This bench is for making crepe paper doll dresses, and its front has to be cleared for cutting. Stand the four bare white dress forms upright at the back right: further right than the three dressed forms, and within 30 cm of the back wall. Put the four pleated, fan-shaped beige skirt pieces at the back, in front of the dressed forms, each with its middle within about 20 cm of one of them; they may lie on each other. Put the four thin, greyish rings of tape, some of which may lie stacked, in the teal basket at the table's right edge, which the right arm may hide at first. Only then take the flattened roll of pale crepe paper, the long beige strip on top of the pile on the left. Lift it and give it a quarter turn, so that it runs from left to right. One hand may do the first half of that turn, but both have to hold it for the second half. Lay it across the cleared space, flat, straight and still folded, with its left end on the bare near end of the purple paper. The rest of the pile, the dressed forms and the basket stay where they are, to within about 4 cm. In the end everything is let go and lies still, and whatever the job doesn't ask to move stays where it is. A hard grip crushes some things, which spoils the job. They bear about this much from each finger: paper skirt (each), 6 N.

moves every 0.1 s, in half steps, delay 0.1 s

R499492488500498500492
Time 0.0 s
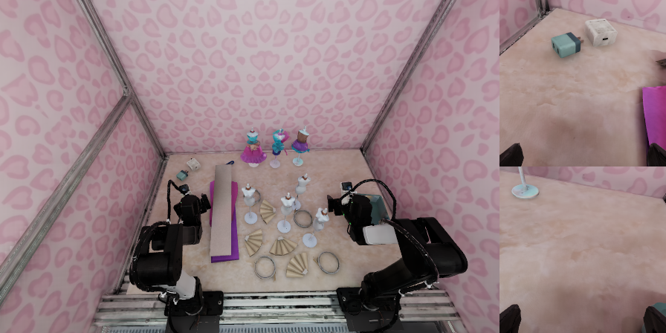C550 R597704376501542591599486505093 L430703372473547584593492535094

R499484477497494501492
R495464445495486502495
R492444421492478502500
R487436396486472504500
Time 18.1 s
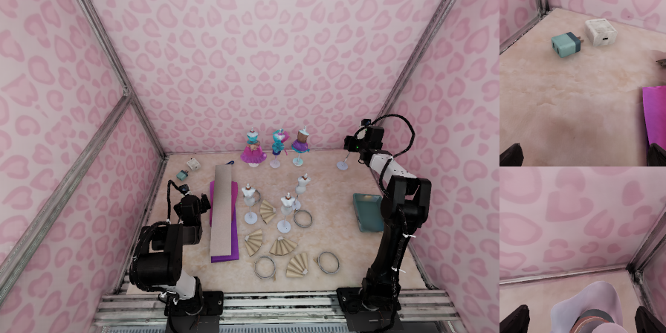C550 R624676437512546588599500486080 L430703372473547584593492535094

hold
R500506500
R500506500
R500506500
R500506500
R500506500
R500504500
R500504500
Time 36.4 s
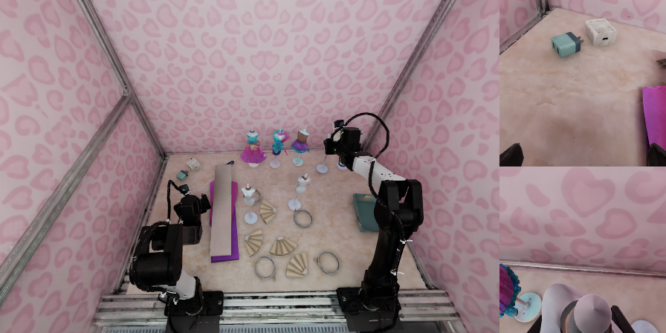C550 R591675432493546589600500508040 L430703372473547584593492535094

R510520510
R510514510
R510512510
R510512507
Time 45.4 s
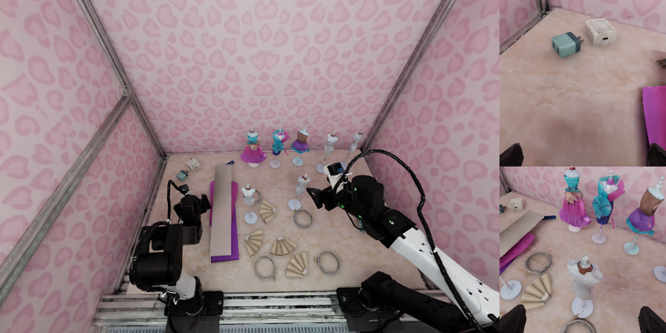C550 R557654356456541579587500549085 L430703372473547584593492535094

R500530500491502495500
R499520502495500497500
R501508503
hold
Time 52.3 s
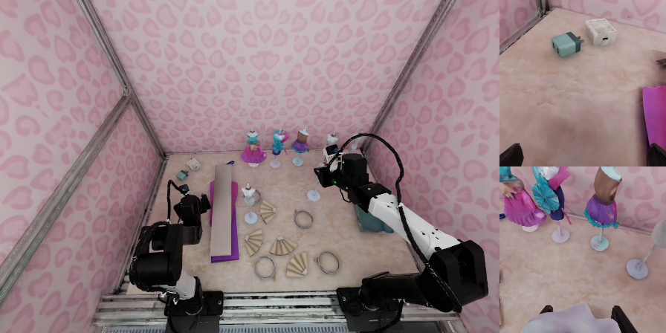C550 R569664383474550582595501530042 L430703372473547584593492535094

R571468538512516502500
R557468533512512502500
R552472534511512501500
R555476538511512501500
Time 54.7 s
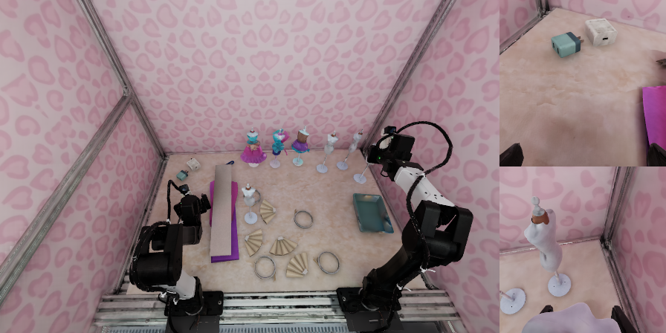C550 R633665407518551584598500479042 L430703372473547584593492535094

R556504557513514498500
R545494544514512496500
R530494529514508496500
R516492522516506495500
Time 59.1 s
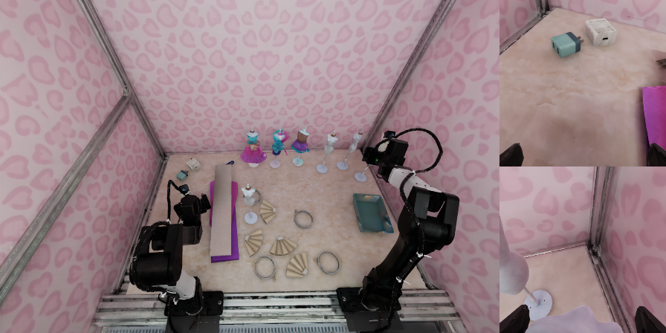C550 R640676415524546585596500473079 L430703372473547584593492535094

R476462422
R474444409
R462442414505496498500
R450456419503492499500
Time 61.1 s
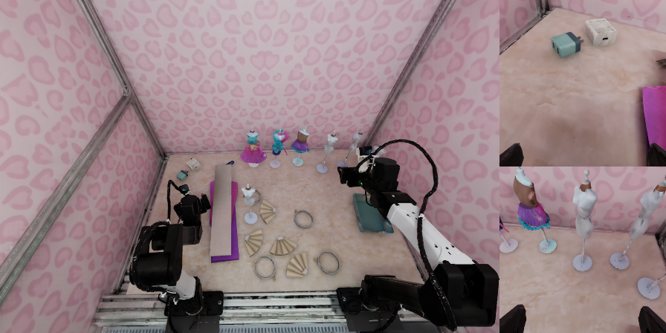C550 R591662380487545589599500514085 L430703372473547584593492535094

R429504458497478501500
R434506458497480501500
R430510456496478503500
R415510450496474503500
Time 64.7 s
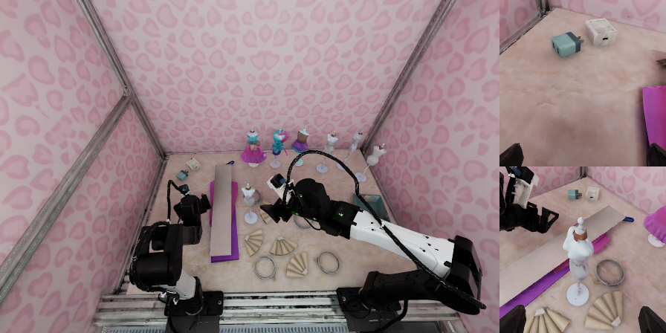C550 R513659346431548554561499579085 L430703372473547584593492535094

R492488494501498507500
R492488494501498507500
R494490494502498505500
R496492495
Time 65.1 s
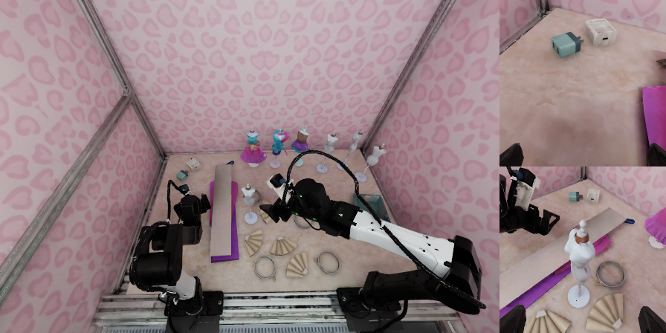C550 R512658346430546555561499579085 L430703372473547584593492535094

R497496496
R499498497
hold
hold
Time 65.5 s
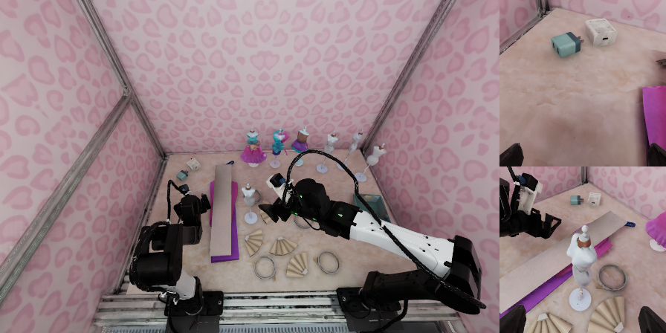C550 R512658346429545554561500579085 L430703372473547584593492535094

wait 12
R501504498
hold
hold
hold
hold
R492510507
R483518516
R464536529
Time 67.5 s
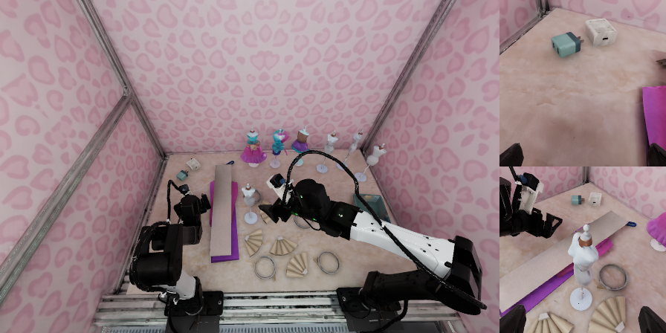C550 R511658346429545554561500580085 L430703372473547584593492535094

R448556543
R442564549
R439552551
R441528550503500506500
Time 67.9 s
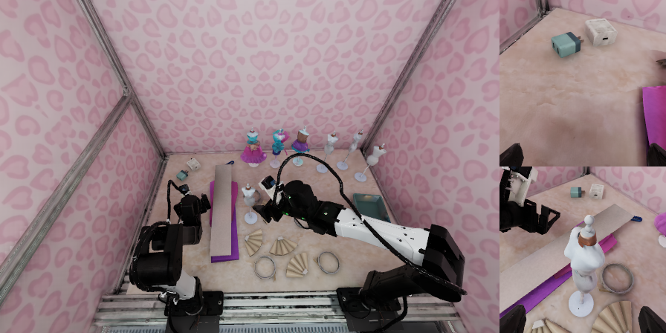C550 R505670350431549553560500580085 L430703372473547584593492535094

R444510550505500507500
R451498546506500510500
R458498541505500507500
R471498532503500506500
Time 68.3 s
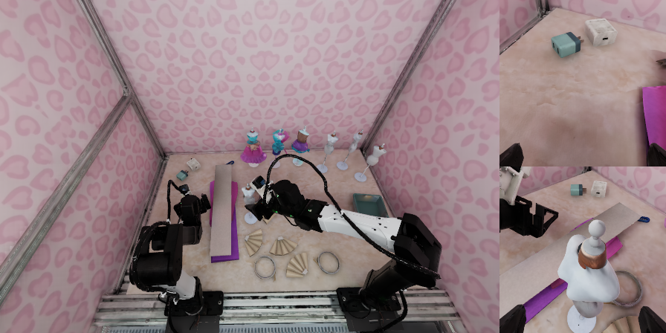C550 R498673355430548553560500580085 L430703372473547584593492535094

R473500529
R476500528
R475502530
R476504528
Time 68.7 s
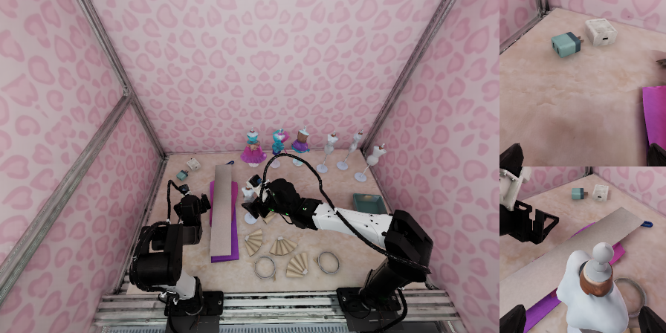C550 R495674357429547552559500581085 L430703372473547584593492535094

R479506527
R479504527
R480504525
R483502523
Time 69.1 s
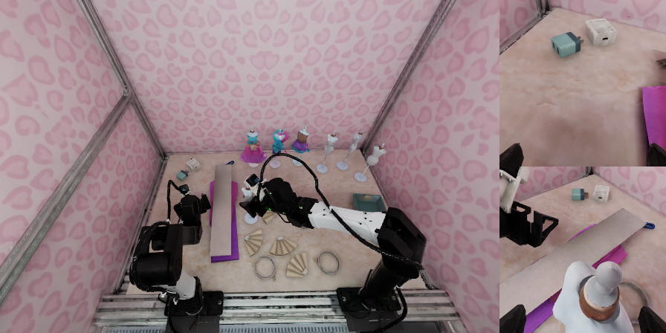C550 R493675358429547552559500581085 L430703372473547584593492535094

R487500520
R490500519
R491498518
R492500519
R492500519
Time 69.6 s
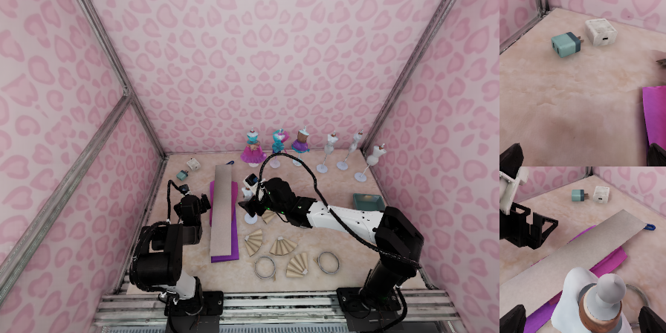C550 R492675359429547552559500581085 L430703372473547584593492535094

R492502514
R497500510
R501500507
R501498503
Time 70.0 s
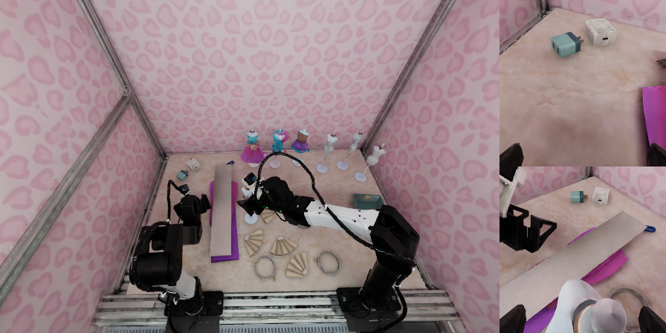C550 R491675360429546553559500580085 L430703372473547584593492535094

hold
hold
hold
R500500500500500500495
R500500500500500500495
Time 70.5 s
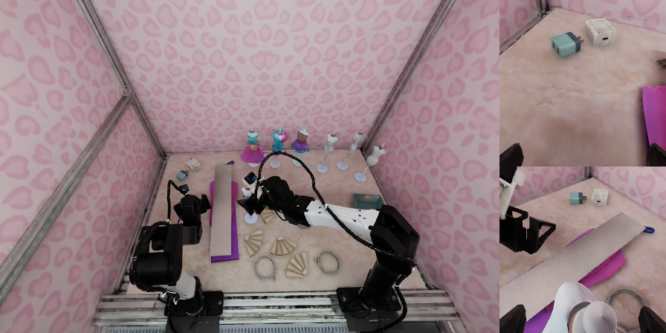C550 R491675361429546553560500580083 L430703372473547584593492535094

R500500500500500500491
R500500500500500500491
R500500500500500500491
R500500500500500500491
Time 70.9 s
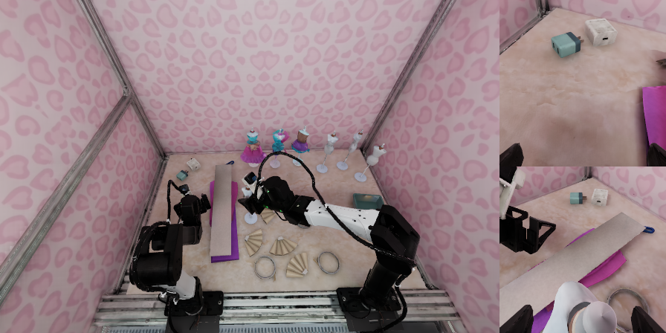C550 R491675361429546553560500580071 L430703372473547584593492535094

R500500500500500500491
R500500500500500500491
R500500500500500500491
R500500500500500500491
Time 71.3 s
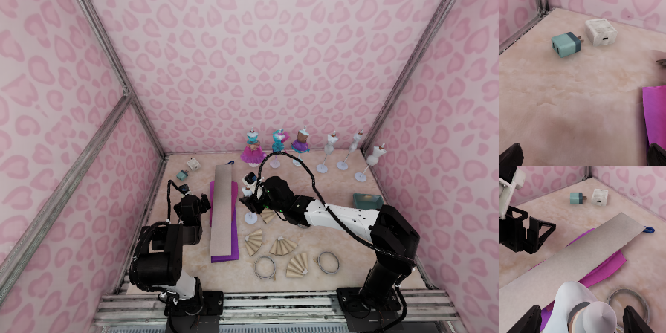C550 R491675361428546553560500580057 L430703372473547584593492535094

R500500500500500500491
R500500500500500500491
R500500500500500500491
R500500500500500500491
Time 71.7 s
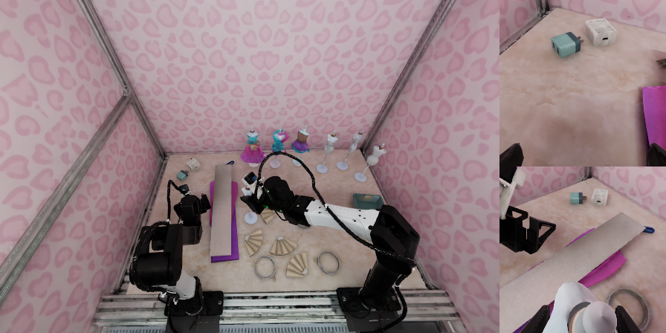C550 R491675361428546553560500580044 L430703372473547584593492535094

R500500500500500500491
R500500500500500500491
R500500500500500500491
R500500500500500500495
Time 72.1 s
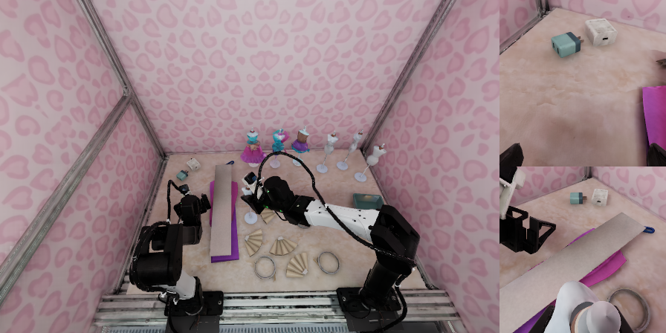C550 R491675361428546553560500580038 L430703372473547584593492535094

R500500500500500500495
R500500500500500500495
R500500500500500500506
R500484500
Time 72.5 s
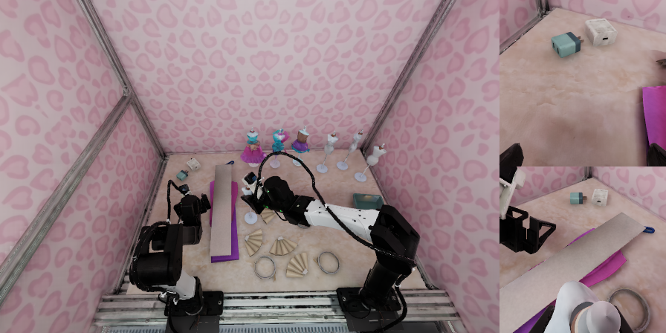C550 R491675361428546553560500580038 L430703372473547584593492535094

R500466500
R502424501
R504388500502502501500
R536404508500508500500
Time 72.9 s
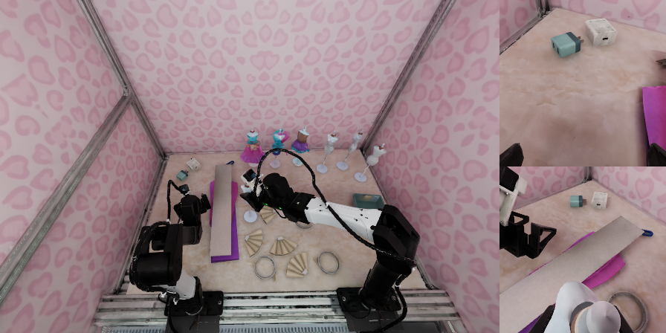C550 R490668362428546553560500580038 L430703372473547584593492535094

R570434517501514498500
R593468520497520496500
R601484527497522496500
R600496521497522496500
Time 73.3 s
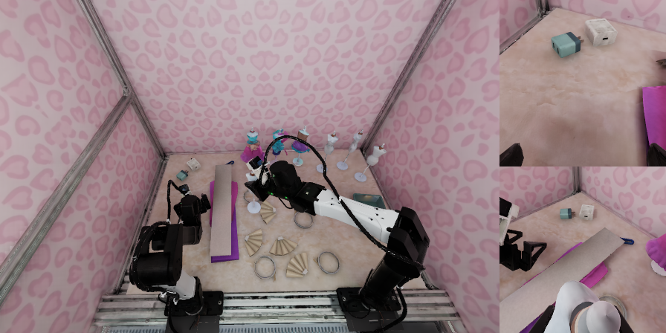C550 R499660367432545558565500576038 L430703372473547584593492535094

R600498521499524497500
R577494514500518500500
R577486516502520501500
R580484520502520501500
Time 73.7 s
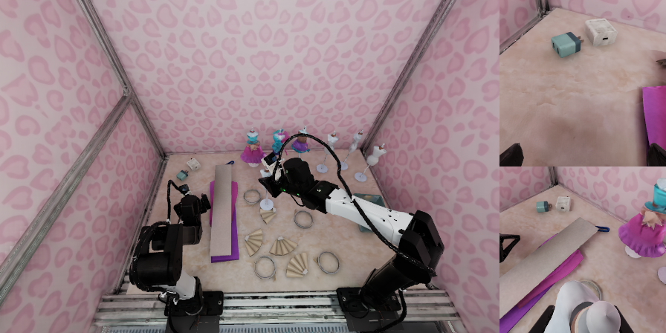C550 R511661371439547564572500569038 L430703372473547584593492535094

R593486525502524501500
R579486517502520501500
R578488514502520501500
R580490515502520501500
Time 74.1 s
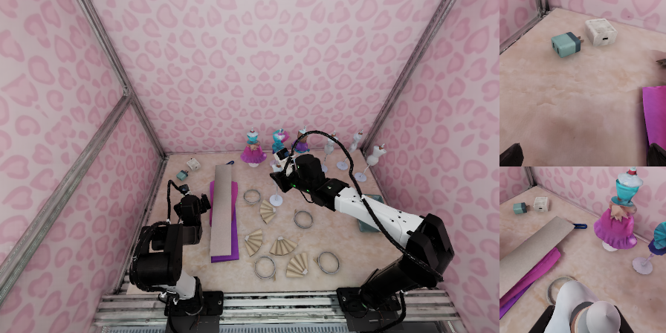C550 R523660377446547570579500562038 L430703372473547584593492535094

R592492519502522501500
R576490515501518503500
R576488515503518504500
R576488515504518502500
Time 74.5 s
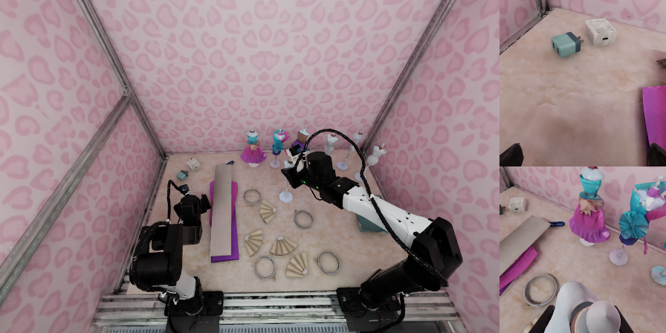C550 R535661382453547575585500553038 L430703372473547584593492535094

R586490516502520501500
R570486512504518502500
R569486512504516502500
R571490511504516502500
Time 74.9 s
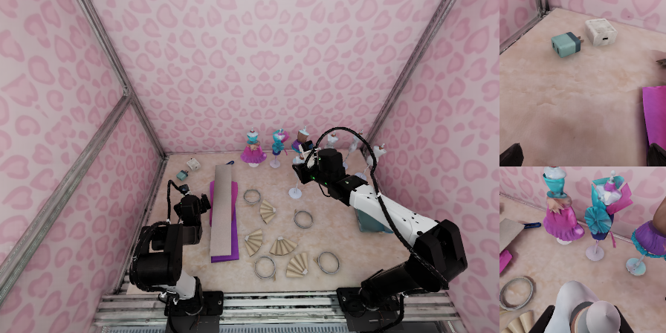C550 R547661387461547579590500544038 L430703372473547584593492535094

R584490517504520502500
R570488512504516502500
R566484512504516502500
R568484513504516502500
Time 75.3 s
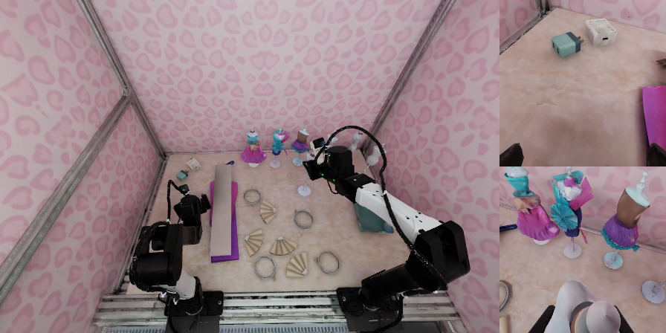C550 R559662391470548582594500535038 L430703372473547584593492535094

R578484519504518502500
R565484514506514501500
R564484516504514500500
R564484520504514500500
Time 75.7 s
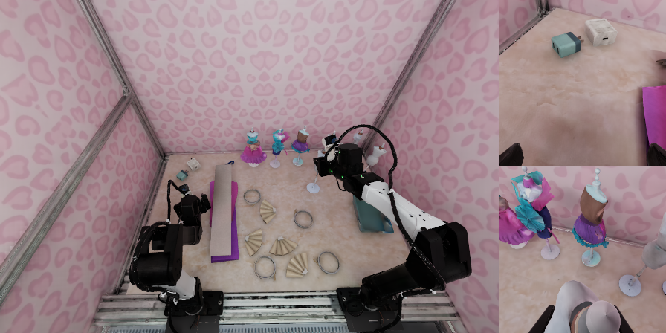C550 R571662395478548585597500525038 L430703372473547584593492535094

R575484526506516501500
R562484524504514500500
R559486525504514500500
R559484529504514500500
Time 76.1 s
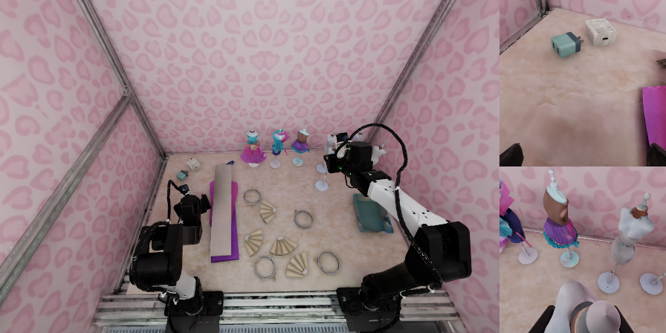C550 R583662399486548587599501516038 L430703372473547584593492535094

R573484534504516500500
R563486527504514500500
R563488527505514498500
R563486527505516498500
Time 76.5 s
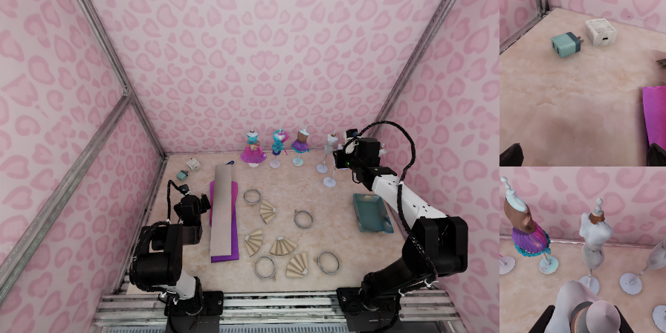C550 R594662403494548588600501506038 L430703372473547584593492535094

R573484534505518498500
R560482527505514498500
R556494535505514498500
R549506540505512498500
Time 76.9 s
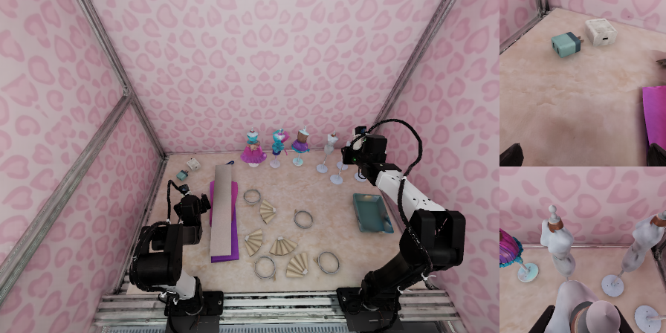C550 R603662407500548588600501499038 L430703372473547584593492535094

R548514546505512498500
R536522535505510498500
R520518522507506499500
R509510514510504498500
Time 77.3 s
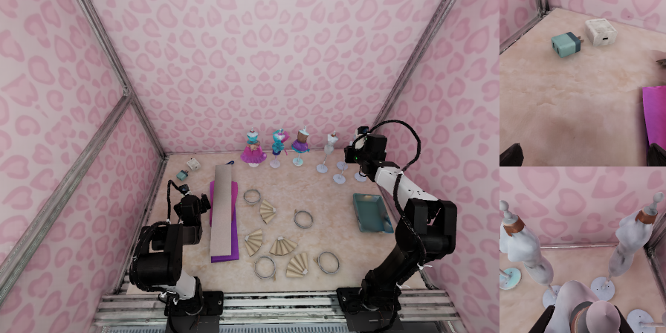C550 R609669413504548587600501496038 L430703372473547584593492535094

R505512507508502498500
R505520503
R504526500
R503524499
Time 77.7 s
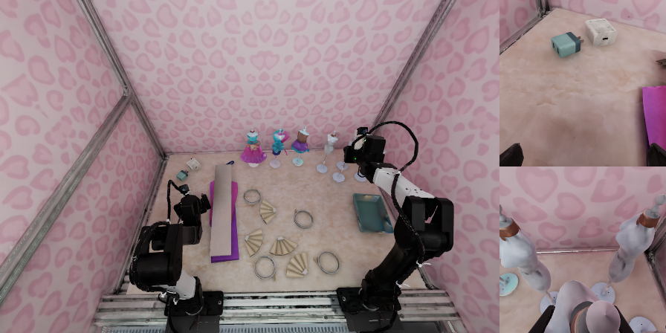C550 R609670414504546588600501496038 L430703372473547584593492535094

R504524497
R504524497
R504524497
R504518497
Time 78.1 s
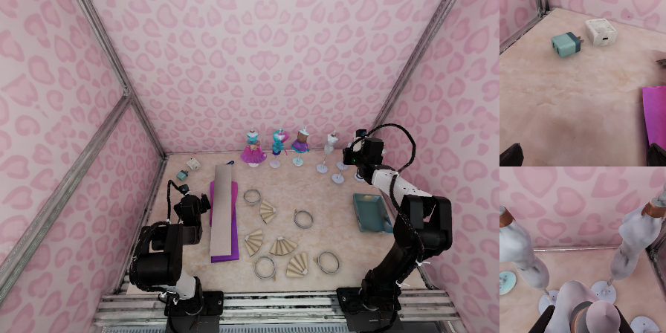C550 R609673415504546589600501496038 L430703372473547584593492535094

R505512496
R505508496
R505508496
R505508496
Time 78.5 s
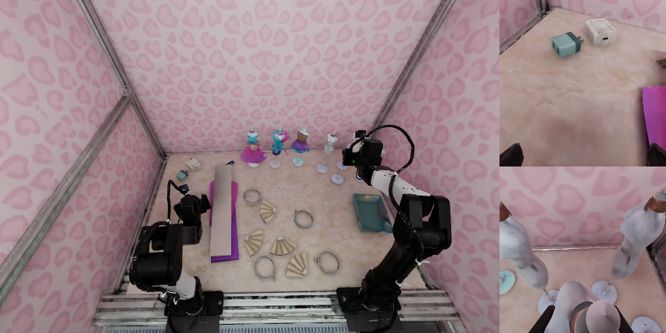C550 R609674415504546589600501496038 L430703372473547584593492535094

R505508496
R505508496
R504502497
R504498497
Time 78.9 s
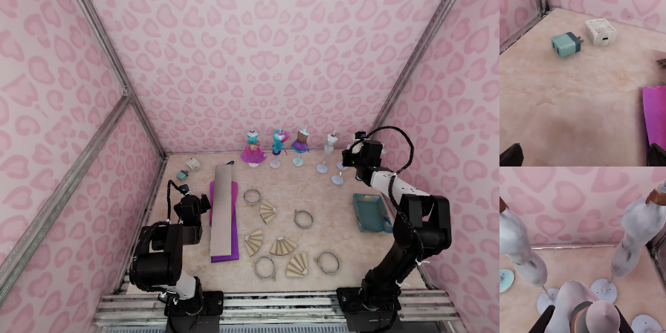C550 R609675414504546588600500495038 L430703372473547584593492535094

R503496499
R501496498
R501496498
R501496498
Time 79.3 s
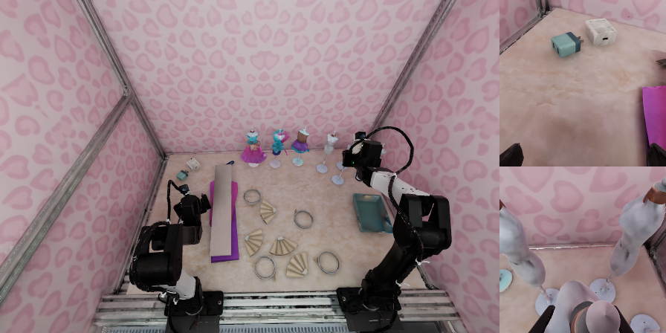C550 R609675414505546589600500495038 L430703372473547584593492535094

R500496500
R500496500
R500496500
R500496500
R500496500
R500496500
hold
R500496500
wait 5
R500496500502500501540
R500496500502500501540
R498496499502500501526
hold
